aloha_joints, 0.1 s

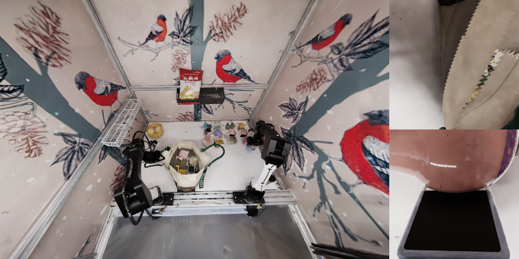R joints -18 117 95 -67 0 -19, 370 -433 82, 0 0 -100, 0 -100 0, 57. L joints 21 71 58 -73 37 18, 222 281 174, 25 -53 -81, -5 -84 54, 10. Camera -120 59 884, 65 -1 -76, -2 -100 0
[0.358, 1.233, 1.015, -1.275, 0.639, 0.313, 0.11, -0.322, 2.039, 1.663, -1.175, 0.006, -0.327, 0.62]

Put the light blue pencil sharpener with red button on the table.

[0.358, 1.233, 1.015, -1.275, 0.639, 0.313, 0.05, -0.326, 2.035, 1.622, -1.113, -0.003, -0.340, 0.19]
